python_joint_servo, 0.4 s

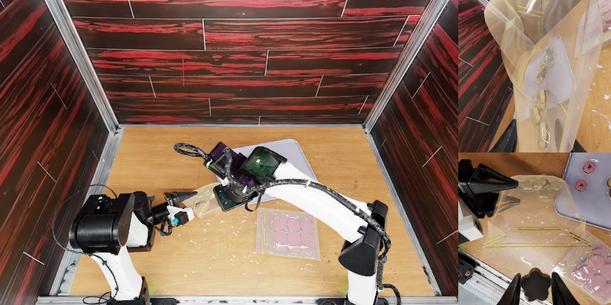R joints 57 110 117 -76 5 29, 239 54 231, 23 23 -94, 49 -87 -10, 29. L joints 2 105 18 75 63 61, 310 164 107, 47 -88 -10, -61 -24 -76, 36. Camera -126 52 899, 63 0 -78, 0 -100 0
right.servo_j([0.993, 1.927, 2.035, -1.331, 0.084, 0.497])
right.gripper.move(0.029)
left.servo_j([0.030, 1.825, 0.306, 1.307, 1.097, 1.070])
left.gripper.move(0.036)

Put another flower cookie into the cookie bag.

right.servo_j([0.969, 2.018, 2.019, -1.224, 0.078, 0.473])
right.gripper.move(0.026)
left.gripper.move(0.032)
